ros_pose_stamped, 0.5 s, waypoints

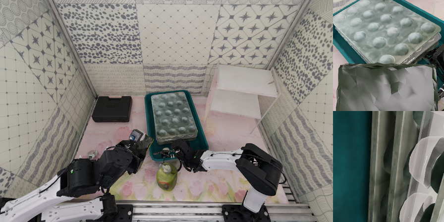R 320 -26 70, 79 12 -61, 59 18 79, 28. L 173 154 319, 79 -39 -48, -51 -84 -15, 51. Camera -119 55 884, 64 0 -77, 0 -100 0
right_pose: {position: {x: 0.3201, y: -0.0259, z: 0.0702}, orientation: {x: 0.555, y: 0.704, z: 0.323, w: 0.304}}
right_gripper: {position: 0.0284}
left_pose: {position: {x: 0.1726, y: 0.1539, z: 0.3186}, orientation: {x: 0.816, y: -0.269, z: 0.506, w: 0.074}}
left_gripper: {position: 0.0510}

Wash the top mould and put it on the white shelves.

right_pose: {position: {x: 0.3299, y: -0.0178, z: 0.0902}, orientation: {x: 0.561, y: 0.677, z: 0.362, w: 0.311}}
right_gripper: {position: 0.0292}
left_pose: {position: {x: 0.1728, y: 0.1541, z: 0.3186}, orientation: {x: 0.816, y: -0.275, z: 0.503, w: 0.072}}
left_gripper: {position: 0.0466}
